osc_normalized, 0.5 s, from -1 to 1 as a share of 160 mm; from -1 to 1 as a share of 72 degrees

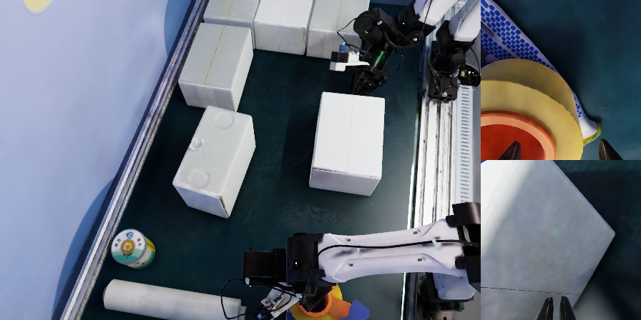R 235 -128 60, 30 82 -48, 50 -57 -65, 4. L 284 367 74, -2 0 -100, 82 -57 -2, 60. Camera 304 477 896, 19 -40 -90, -96 -25 -10

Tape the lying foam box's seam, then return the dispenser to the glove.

[0.006, 0.023, -0.001, -0.004, 0.000, -0.012, 0.92, -0.001, 0.002, -0.074, 0.000, 0.000, 0.000, -0.24]
